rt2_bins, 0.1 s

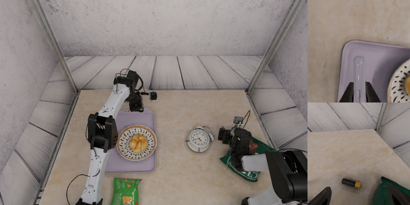R 382 -339 87, 89 -25 -38, -23 -97 9, 88. L 507 129 104, 17 -31 -93, -98 -17 -12, 17. Camera -135 66 879, 66 -1 -75, -1 -100 0

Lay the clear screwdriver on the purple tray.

0 128 128 128 128 128 128 0 131 132 119 128 127 128 255
